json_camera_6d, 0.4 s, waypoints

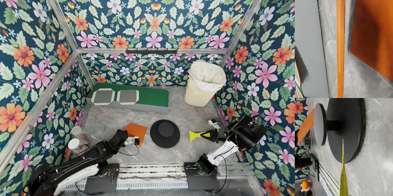R 368 250 821, -88 9 46, 43 56 71, 7. L -145 230 832, 19 -24 95, -15 95 27, 3. Camera 898, 1 -64 -77
{"right": {"position": [0.368, 0.250, 0.821], "rotation": [0.192, -0.823, 0.534, 0.428, 0.560, 0.709], "gripper": 0.007}, "left": {"position": [-0.145, 0.230, 0.832], "rotation": [0.969, 0.196, -0.149, -0.152, 0.952, 0.268], "gripper": 0.003}}

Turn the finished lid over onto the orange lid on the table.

{"right": {"position": [0.362, 0.246, 0.809], "rotation": [0.196, -0.788, 0.583, 0.374, 0.610, 0.699], "gripper": 0.000}, "left": {"position": [-0.144, 0.246, 0.852], "rotation": [0.970, 0.189, -0.151, -0.147, 0.957, 0.250], "gripper": 0.016}}
